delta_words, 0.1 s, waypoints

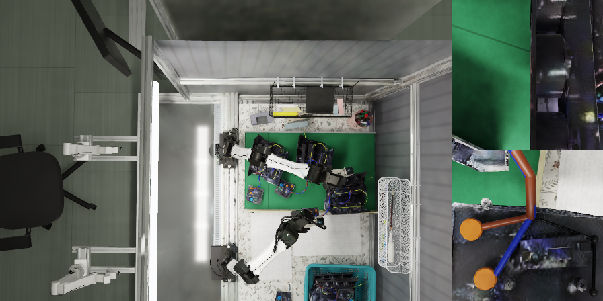R 351 1761 -275, 54 84 9, 13 3 -99, 43. L 487 1753 -88, 57 81 -10, 23 -28 -93, 3. Camera 1993, -2 100 3, 100 2 0

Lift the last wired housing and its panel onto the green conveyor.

R right 18 down 32 away 27 tipnear 3 tipleft 2 close 43 L right 16 away 6 tipnear 1 cw 3 tipright 2 close 3
